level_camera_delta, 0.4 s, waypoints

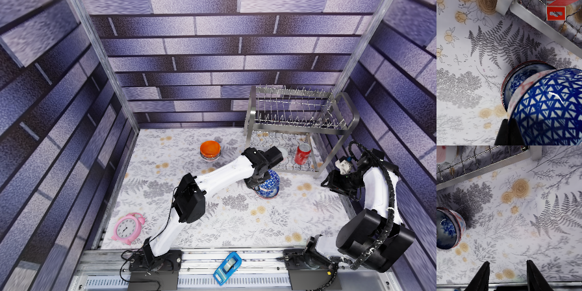R 450 711 366, -21 93 30, 89 31 -33, 38. L 161 743 409, 15 96 24, 92 -22 31, 4. Camera 884, 0 77 64, 100 1 0

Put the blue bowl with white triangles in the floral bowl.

R499497498500499502501 L511489503504500495496
